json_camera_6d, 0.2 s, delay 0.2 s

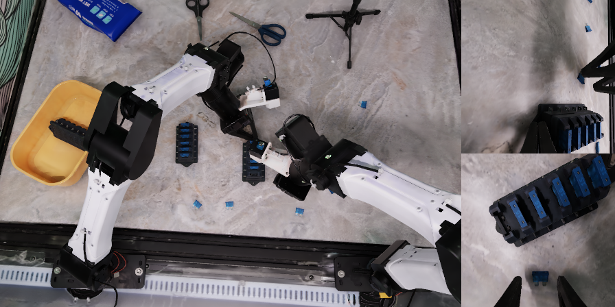R 120 51 839, -25 16 95, 47 -84 26, 35. L 53 -39 880, 59 63 51, 7 59 -81, 0. Camera 845, -3 -31 -95
{"right": {"position": [0.120, 0.051, 0.839], "rotation": [-0.847, -0.513, -0.139, 0.467, -0.844, 0.264], "gripper": 0.035}, "left": {"position": [0.053, -0.039, 0.880], "rotation": [0.808, -0.506, -0.303, 0.066, 0.589, -0.806], "gripper": 0.000}}

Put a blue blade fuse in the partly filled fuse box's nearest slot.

{"right": {"position": [0.118, 0.051, 0.839], "rotation": [-0.845, -0.513, -0.149, 0.465, -0.843, 0.269], "gripper": 0.036}, "left": {"position": [0.043, -0.035, 0.899], "rotation": [0.839, -0.475, -0.265, 0.098, 0.611, -0.786], "gripper": 0.000}}
